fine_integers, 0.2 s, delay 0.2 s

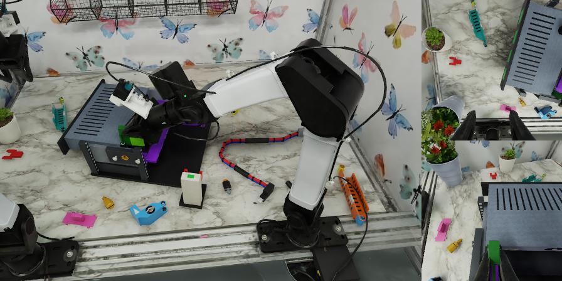R 242 85 166, 21 83 -51, 97 -25 -1, 11. L 297 303 301, 27 0 -96, 0 -100 0, 41. Camera -307 -70 685, 69 -6 -72, -10 -100 -1
24207,8503,16588,-18245,-14034,-10277,1141,29736,30287,30130,-31117,74,-4316,4087

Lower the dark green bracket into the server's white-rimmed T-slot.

24182,8372,14297,-18301,-14042,-10218,0,29712,30279,30116,-31121,80,-4301,3999
